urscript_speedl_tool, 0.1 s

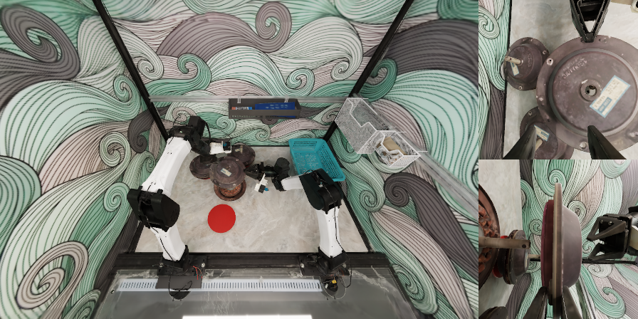R 36 624 446, -100 -5 -3, 5 -100 -8, 11. L -102 528 462, 46 84 30, 4 31 -95, 53. Camera 795, 0 76 65, 100 0 0

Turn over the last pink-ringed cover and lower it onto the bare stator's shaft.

speedl(in_tool([0.001, -0.024, -0.002, -0.01, 0.02, -0.03]), a=5) # right
rq_move(255) # right
speedl(in_tool([0.000, 0.000, 0.000, 0.00, 0.00, 0.00]), a=5) # left
rq_move(101) # left
